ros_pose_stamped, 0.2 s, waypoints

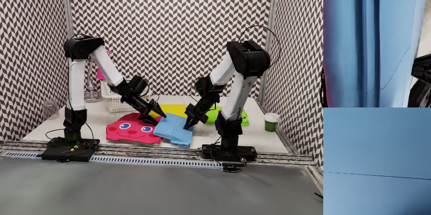R 167 -141 40, 9 55 -83, -19 -81 -56, 0. L 184 -26 59, -9 -82 -57, -1 -57 82, 45. Camera -955 -148 541, 93 10 -34, 10 -99 0
right_pose: {position: {x: 0.1666, y: -0.1413, z: 0.0401}, orientation: {x: -0.951, y: 0.103, z: -0.017, w: 0.292}}
right_gripper: {position: 0.0000}
left_pose: {position: {x: 0.1841, y: -0.0264, z: 0.0594}, orientation: {x: 0.884, y: -0.026, z: -0.035, w: 0.465}}
left_gripper: {position: 0.0453}

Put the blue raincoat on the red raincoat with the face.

right_pose: {position: {x: 0.1667, y: -0.1410, z: 0.0404}, orientation: {x: -0.951, y: 0.103, z: -0.018, w: 0.289}}
left_pose: {position: {x: 0.1898, y: -0.0349, z: 0.0618}, orientation: {x: 0.883, y: -0.021, z: -0.023, w: 0.469}}
left_gripper: {position: 0.0464}
